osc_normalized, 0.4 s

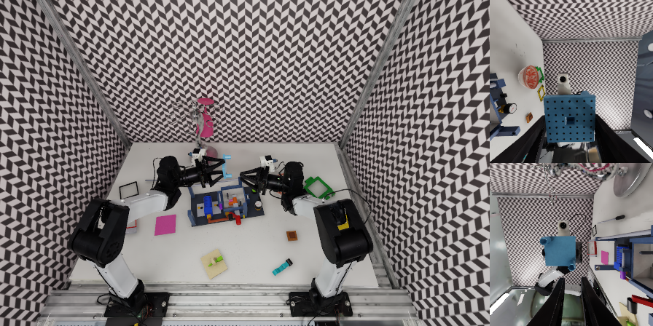R 373 -52 213, 24 97 -1, 1 -2 -100, 25. L 397 26 236, 31 -95 1, -1 0 100, 64. Camera -107 -60 880, 63 0 -77, 0 -100 -1

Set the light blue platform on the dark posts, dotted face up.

[-0.003, -0.018, 0.003, 0.000, 0.000, 0.000, 0.44, 0.000, 0.000, 0.000, 0.000, 0.000, 0.000, -0.19]
